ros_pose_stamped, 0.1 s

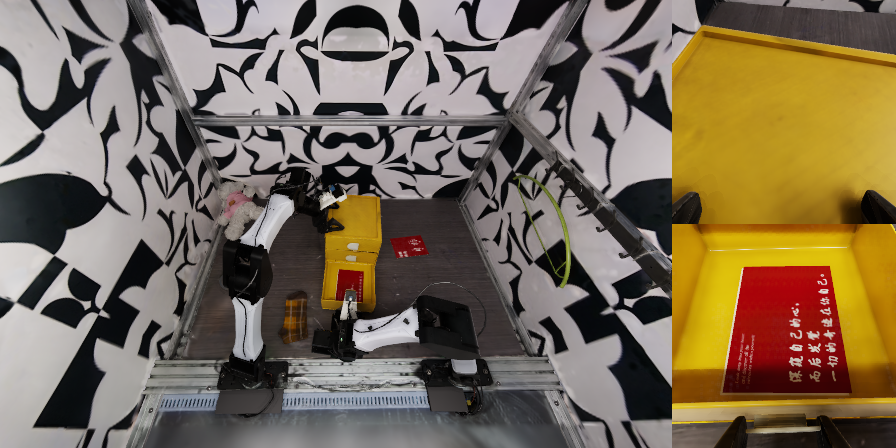R 183 18 50, 81 -8 -59, -10 -99 -1, 37. L 438 50 235, 12 -81 -57, -99 -14 -1, 90. Camera -127 76 894, 63 -2 -78, -1 -100 2
right_pose: {position: {x: 0.1827, y: 0.0177, z: 0.0499}, orientation: {x: 0.889, y: -0.048, z: 0.454, w: 0.021}}
right_gripper: {position: 0.0372}
left_pose: {position: {x: 0.4385, y: 0.0502, z: 0.2350}, orientation: {x: 0.668, y: -0.582, z: 0.353, w: 0.301}}
left_gripper: {position: 0.0895}

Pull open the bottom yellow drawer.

right_pose: {position: {x: 0.1706, y: 0.0196, z: 0.0514}, orientation: {x: 0.901, y: -0.034, z: 0.432, w: 0.020}}
right_gripper: {position: 0.0331}
left_pose: {position: {x: 0.4429, y: 0.0510, z: 0.2222}, orientation: {x: 0.678, y: -0.577, z: 0.343, w: 0.297}}
left_gripper: {position: 0.0896}
